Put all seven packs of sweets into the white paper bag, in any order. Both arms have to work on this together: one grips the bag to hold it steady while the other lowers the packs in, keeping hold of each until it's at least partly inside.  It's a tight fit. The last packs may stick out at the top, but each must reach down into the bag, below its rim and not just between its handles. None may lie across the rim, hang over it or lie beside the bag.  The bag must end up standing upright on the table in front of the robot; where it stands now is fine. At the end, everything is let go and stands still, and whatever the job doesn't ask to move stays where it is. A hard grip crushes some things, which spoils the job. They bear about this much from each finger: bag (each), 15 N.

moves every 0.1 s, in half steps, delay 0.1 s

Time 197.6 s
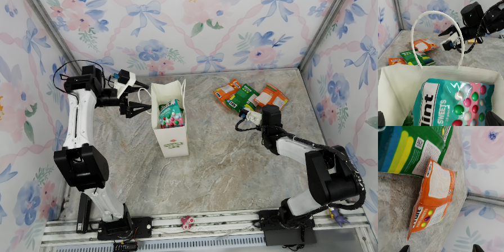C561 R578717390521550584516413547052 L459660370595525519520498402083

R491532522504490492500
R487510517506492498500
R489500511506496500500
R490506505
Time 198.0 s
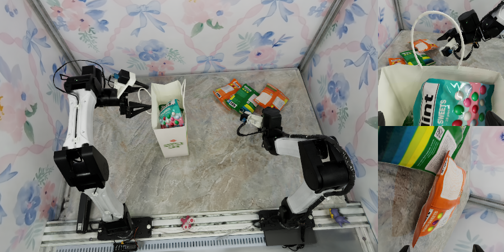C561 R580722392521548585510412547052 L459660370595525519520498402083

R492512502
R492516500
R494516498
R496514498
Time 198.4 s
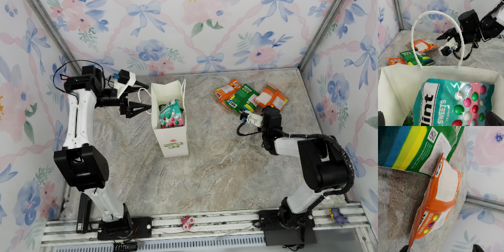C561 R579722393520547586510412546052 L459660370595525519520498402083

R498506500
R498502500
hold
hold
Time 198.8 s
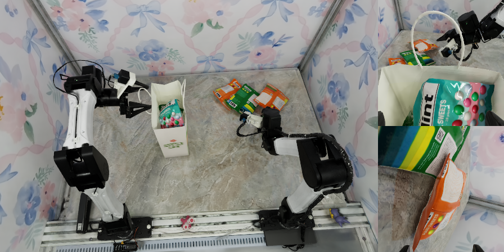C561 R579723392520548586510412547052 L459660370595525519520498402083

R503526518498498500500
R504552534
R506558542
R507536550
R511498559512500503500
